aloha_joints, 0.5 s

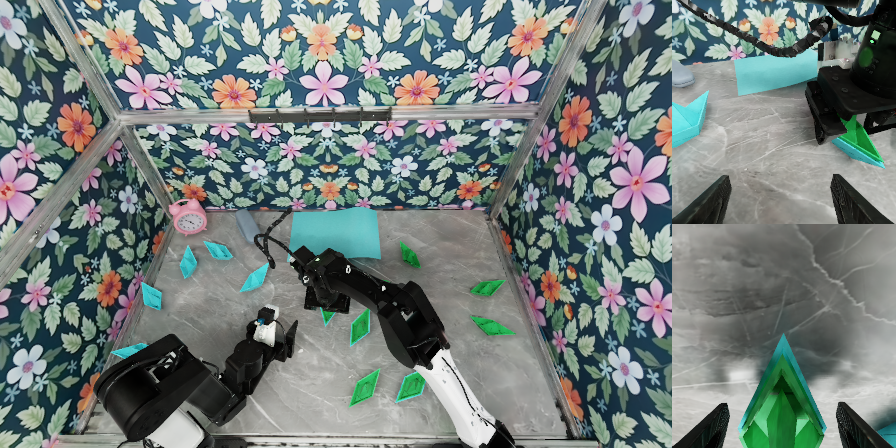R joints 46 141 120 -65 5 51, 355 32 25, 9 -2 -100, -10 -99 1, 75. L joints -38 94 5 71 -18 -6, 290 150 82, 91 -30 -29, -31 -95 0, 73. Camera -85 -24 910, 65 4 -76, 2 -100 -3
[-0.657, 1.638, 0.082, 1.246, -0.321, -0.109, 0.79, 0.798, 2.457, 2.086, -1.138, 0.090, 0.888, 0.80]

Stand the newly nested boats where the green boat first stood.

[-0.586, 1.547, 0.095, 1.138, -0.296, -0.101, 0.79, 0.800, 2.448, 2.077, -1.133, 0.097, 0.890, 0.56]
